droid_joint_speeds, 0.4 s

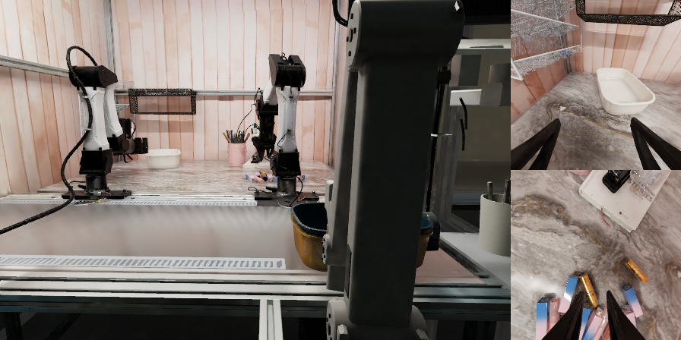R joints 13 87 56 -32 4 -15, 351 -236 81, 45 4 -89, 42 -89 17, 33. L joints 0 90 14 68 -10 -4, 375 334 117, 97 17 -16, 18 -98 5, 94. Camera -974 -237 278, 98 3 -19, 3 -100 0

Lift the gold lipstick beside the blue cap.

[0.00, 0.52, 0.64, -0.73, -0.08, -0.36, 0.66, 0.00, 0.00, 0.00, 0.00, 0.00, 0.00, 0.00]
